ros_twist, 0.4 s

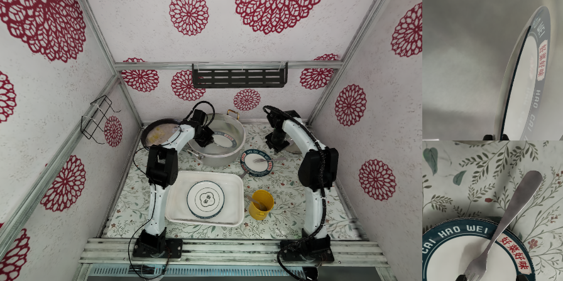R 438 -240 118, 8 -9 -99, -83 -56 -1, 33. L 512 89 103, 33 -46 -82, 51 -65 57, 4. Camera -122 61 857, 64 3 -76, 2 -100 -2

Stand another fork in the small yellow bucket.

right_twist: {linear: {x: 0.012, y: -0.045, z: -0.126}, angular: {x: 0.01, y: 0.12, z: -0.75}}
right_gripper: {position: 0.034}
left_twist: {linear: {x: 0.000, y: 0.000, z: 0.000}, angular: {x: 0.00, y: 0.00, z: 0.00}}
left_gripper: {position: 0.000}
